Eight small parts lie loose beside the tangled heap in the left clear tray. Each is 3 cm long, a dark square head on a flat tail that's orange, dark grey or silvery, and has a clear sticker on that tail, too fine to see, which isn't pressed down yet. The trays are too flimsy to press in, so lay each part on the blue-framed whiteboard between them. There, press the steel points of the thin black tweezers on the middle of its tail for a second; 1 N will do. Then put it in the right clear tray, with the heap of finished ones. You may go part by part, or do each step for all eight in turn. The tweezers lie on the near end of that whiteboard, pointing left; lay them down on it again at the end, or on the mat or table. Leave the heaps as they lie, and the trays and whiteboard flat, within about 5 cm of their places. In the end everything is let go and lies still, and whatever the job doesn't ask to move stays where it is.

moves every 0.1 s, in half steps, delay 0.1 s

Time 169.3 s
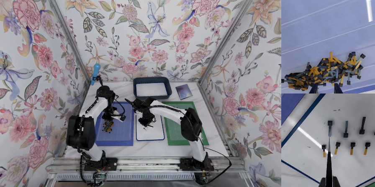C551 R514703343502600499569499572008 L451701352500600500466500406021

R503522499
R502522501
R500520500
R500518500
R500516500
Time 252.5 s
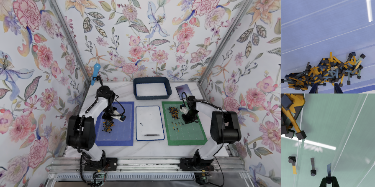C551 R593716353500600498596500529006 L451701352500600500466500406021

R507510505
R507506505
R507502505
R507502503
R507502503
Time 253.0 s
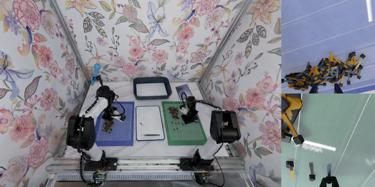C551 R593717353500600498596500529006 L451701352500600500466500406021

R507502503
R506502502
R506500502
R503498503
R503498503
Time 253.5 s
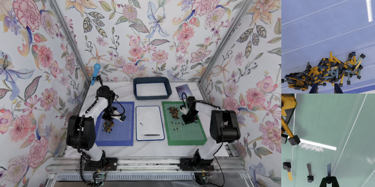C551 R594717353500600497596500527006 L451701352500600500466500406021

R501498503
R501498503
R500498504
hold
hold
R498498504
R498498504
R498498504
R499498502
R499498502
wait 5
R500488500500500500515
R500476500500500500515
